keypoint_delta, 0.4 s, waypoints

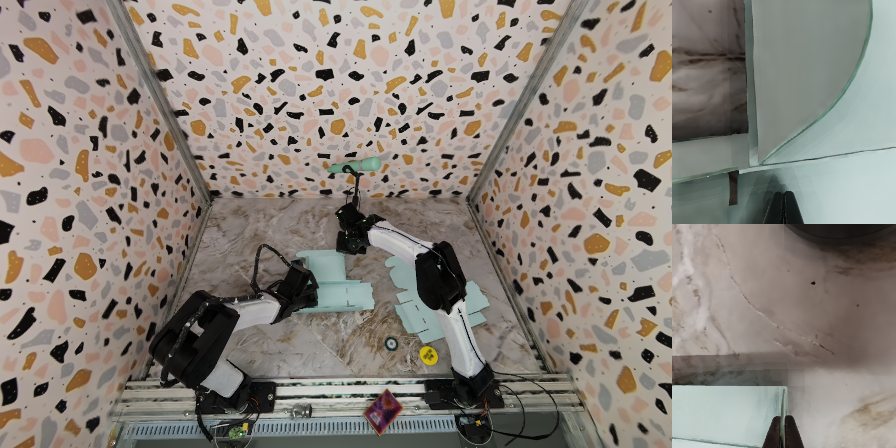R 52 814 576, -20 92 34, 97 23 -4, 2. L -68 851 415, 30 81 51, 93 -36 2, 0. Camera 868, 2 76 65, 100 -2 0

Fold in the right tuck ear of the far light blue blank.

R479496497547512496540502498 L498506495498508489498507489
